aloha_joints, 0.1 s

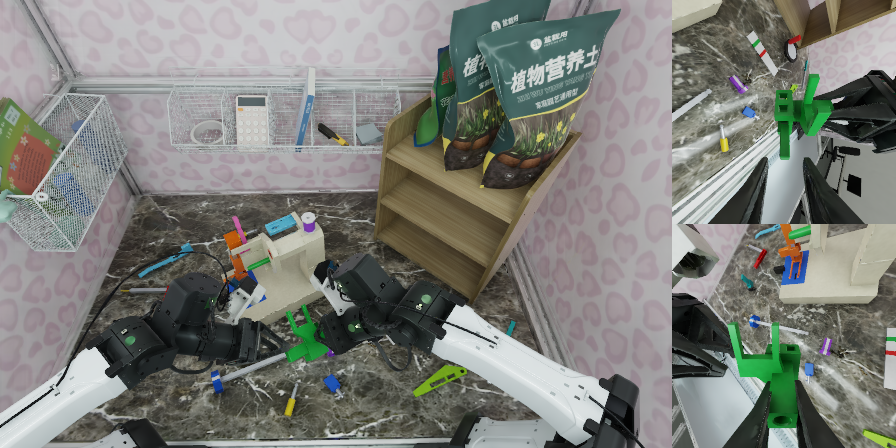R joints 51 70 68 -50 -12 23, 174 -31 218, 19 59 -78, 57 -71 -40, 22. L joints -41 56 50 -37 33 -47, 147 53 216, 10 -81 -58, -19 -59 78, 34. Camera -122 -55 879, 64 0 -77, -1 -100 -1
[-0.720, 0.983, 0.866, -0.653, 0.568, -0.826, 0.36, 0.892, 1.224, 1.179, -0.879, -0.217, 0.401, 0.23]

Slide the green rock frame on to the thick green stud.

[-0.769, 1.014, 0.830, -0.525, 0.521, -0.878, 0.37, 0.892, 1.224, 1.180, -0.879, -0.217, 0.401, 0.00]
